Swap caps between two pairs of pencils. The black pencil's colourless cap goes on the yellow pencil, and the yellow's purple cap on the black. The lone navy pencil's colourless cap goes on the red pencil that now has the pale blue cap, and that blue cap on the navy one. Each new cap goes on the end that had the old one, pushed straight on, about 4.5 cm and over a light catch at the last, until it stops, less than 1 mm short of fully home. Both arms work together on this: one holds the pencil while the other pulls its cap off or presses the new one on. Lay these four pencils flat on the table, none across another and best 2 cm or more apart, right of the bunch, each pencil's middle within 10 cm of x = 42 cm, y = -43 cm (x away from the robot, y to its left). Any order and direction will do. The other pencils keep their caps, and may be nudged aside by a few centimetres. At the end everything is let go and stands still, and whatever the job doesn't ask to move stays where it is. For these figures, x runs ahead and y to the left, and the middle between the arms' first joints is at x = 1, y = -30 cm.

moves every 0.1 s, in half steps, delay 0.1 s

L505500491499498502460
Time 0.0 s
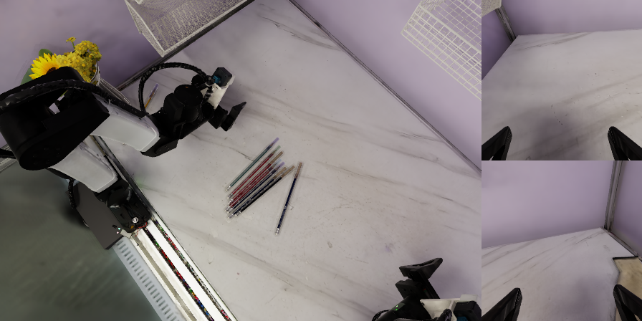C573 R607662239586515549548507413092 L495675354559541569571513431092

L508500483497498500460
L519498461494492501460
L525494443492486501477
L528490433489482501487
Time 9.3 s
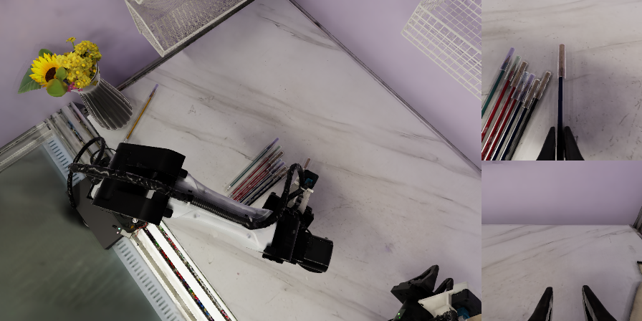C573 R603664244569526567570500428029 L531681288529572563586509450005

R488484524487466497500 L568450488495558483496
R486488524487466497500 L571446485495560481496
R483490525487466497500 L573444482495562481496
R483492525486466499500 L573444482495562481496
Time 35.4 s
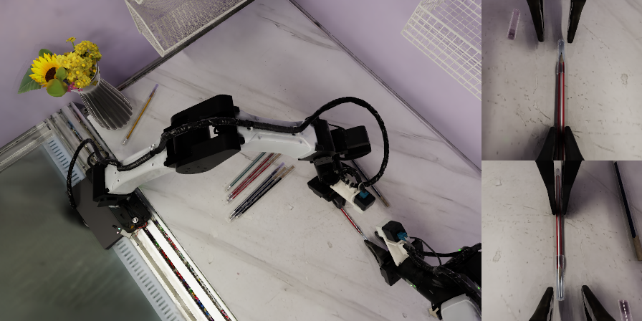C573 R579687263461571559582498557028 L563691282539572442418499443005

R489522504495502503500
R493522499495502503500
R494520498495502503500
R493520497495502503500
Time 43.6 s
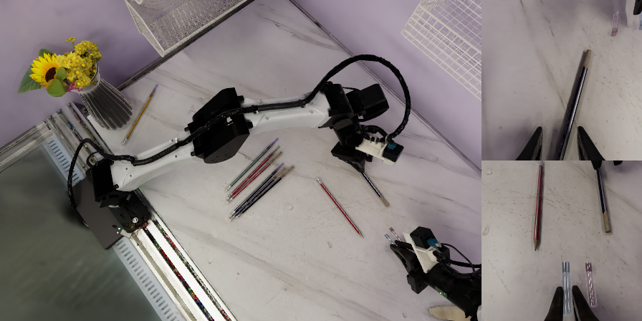C573 R591686258460571557583501556010 L581689307553571453435499424030

L501516486
L501522486
L501520486
L501516486
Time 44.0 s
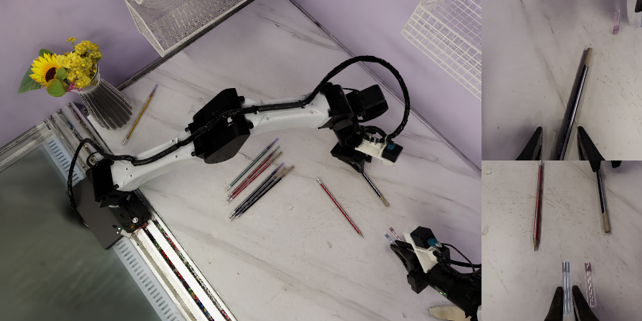C573 R591686258460571557583501556010 L581689307553571453435499424030

L500516484
L498516486
L498516486
L498514486
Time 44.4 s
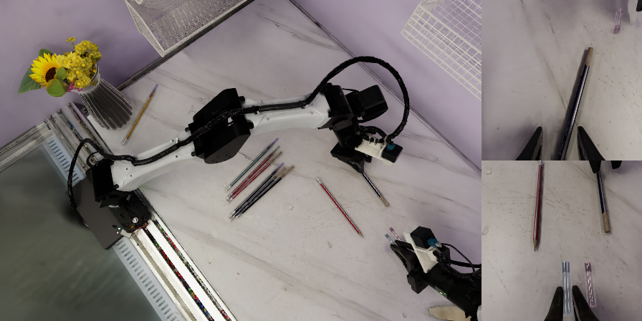C573 R591686259460571557583501556010 L581690307553571454435499424030

L501508486
L502504488
L502500494
hold
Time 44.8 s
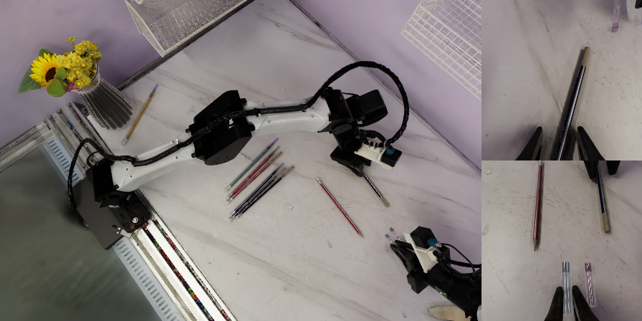C573 R591686259460571557583501556010 L581691305552571453434499425030

L499500504
L499500504
L499500504
hold
L499500502502500501470
L499500502502500501470
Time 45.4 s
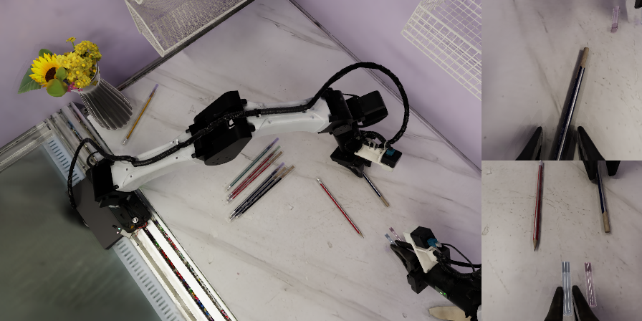C573 R591686259460571557583501556010 L581692304552571453434499425021

L500500500502500501489
hold
hold
hold
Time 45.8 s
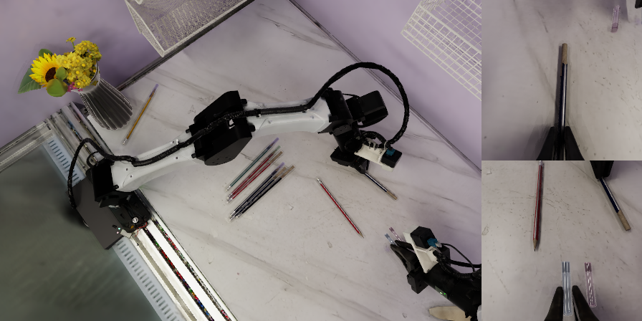C573 R591686259460571557583501556010 L581692305552571453434499425006

hold
hold
L499470502
L499440502
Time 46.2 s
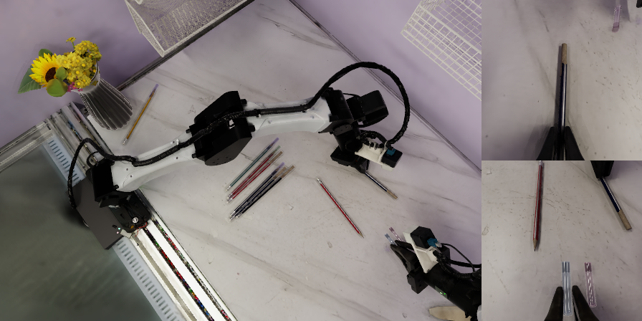C573 R591686259460571557583501556010 L581691305552572454434499425006

L498414499
L498428496
L492436494
R499500502 L488446493496500505496
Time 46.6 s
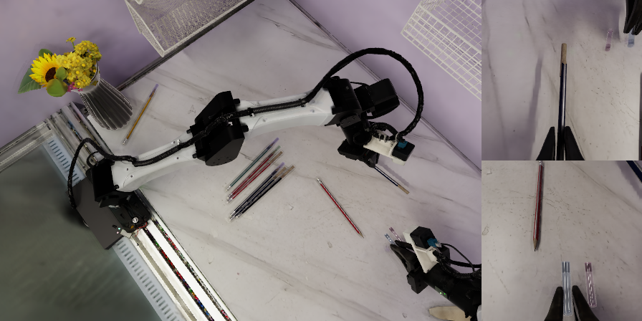C573 R591686258460571557583501556010 L582680306554571455434502425006

L485456490496502505496
R497500503 L480470487495504506496
R499502504 L470504471495512506496
R499502504 L464530456496520505496
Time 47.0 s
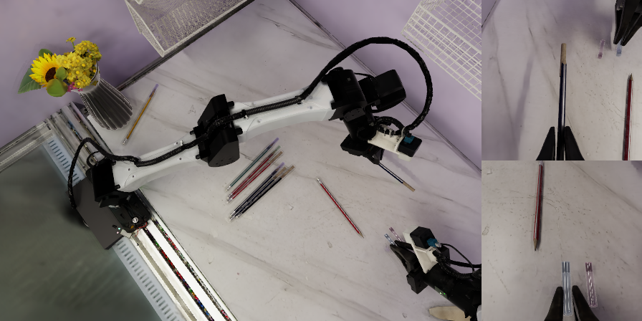C573 R591686258460571557583501556010 L581674305553572455434501425006

R499500504 L458534443497528500496
R499500504 L482488442499530482496
R498500506 L499454448499530469496
R499500504 L502444456499526469496
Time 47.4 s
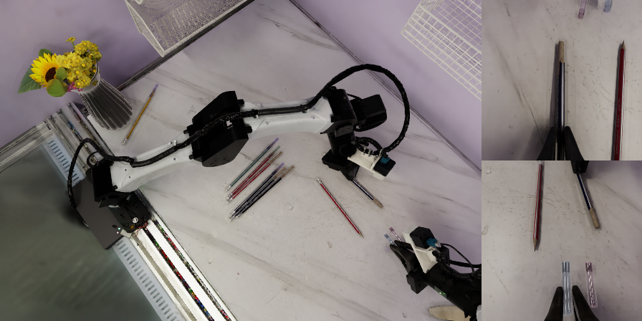C573 R591686259460571557582501557010 L571690299538577449429489431005

R497500503 L502450463499522473496
L507448472499516476496
L504452475498514480496
L502454476498514483496
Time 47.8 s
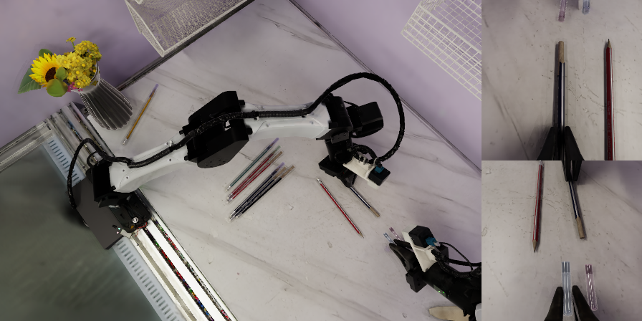C573 R591686259460571557582501557010 L570691295538575446423494436005

L499458473497514485496
R499500502 L497462472496512486496
L494466472497512487496
L493470471496512489496
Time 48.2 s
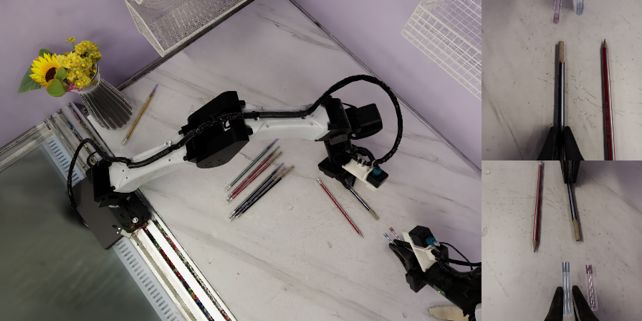C573 R591686259460571557583501556010 L570692294539574445421496439005

L494470472498512490496
L494470475496510492496
L495470478496508492496
L493470479495508493496
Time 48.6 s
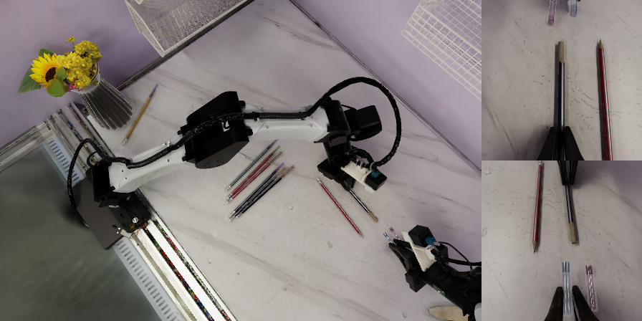C573 R591686259460571557582501557010 L570692293539574445420497441005

L495470481495508493496
L495470481495506493496
L497470482495506493496
L500472487497504495496
